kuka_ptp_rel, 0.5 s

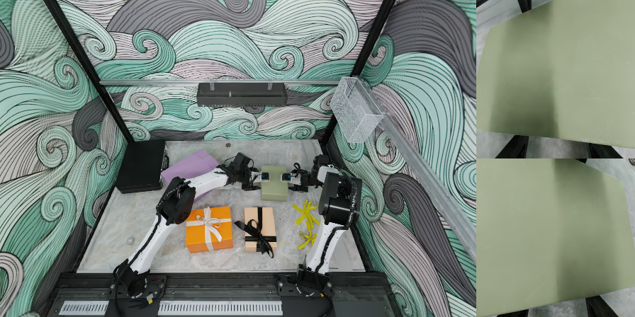R joints -15 119 75 -32 -41 -103, 429 -314 42, 38 57 -73, 91 -8 41, 56. L joints -42 146 119 -20 22 53, 436 -167 35, 21 -70 -69, -93 8 -36, 57. Camera -129 -65 882, 65 0 -76, -1 -100 0

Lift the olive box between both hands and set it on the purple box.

R: PTP_REL {A1 0.20, A2 -3.67, A3 4.92, A4 -8.22, A5 0.50, A6 0.28}
R: GRIP(55.5)
L: PTP_REL {A1 -0.10, A2 -2.18, A3 5.36, A4 -7.25, A5 -0.38, A6 -0.19}
L: GRIP(55.6)
